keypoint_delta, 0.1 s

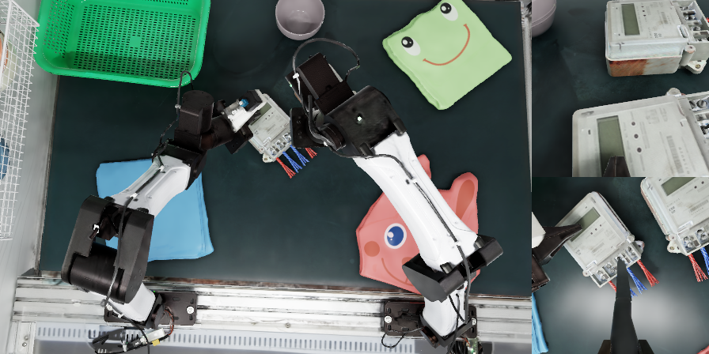R 77 732 188, -17 97 19, 98 15 9, 18. L -27 877 255, 69 56 46, 54 2 -84, 0. Camera 940, 0 99 13, 100 0 0

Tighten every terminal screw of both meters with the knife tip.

R503505498520503509480500483 L499505497498507497498508496
